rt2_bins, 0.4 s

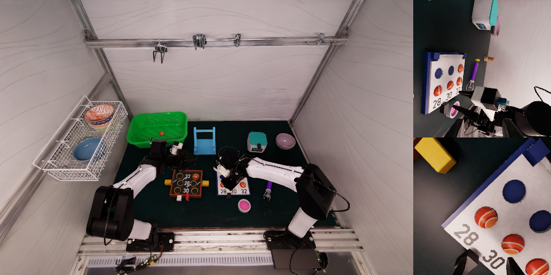R 239 -52 78, 14 15 -98, 72 -69 -1, 37. L 313 115 187, 27 -90 -34, 14 -31 94, 35. Camera -129 57 874, 65 0 -76, -1 -100 -1

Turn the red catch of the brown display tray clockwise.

0 128 128 128 127 128 128 154 98 141 104 187 132 129 167
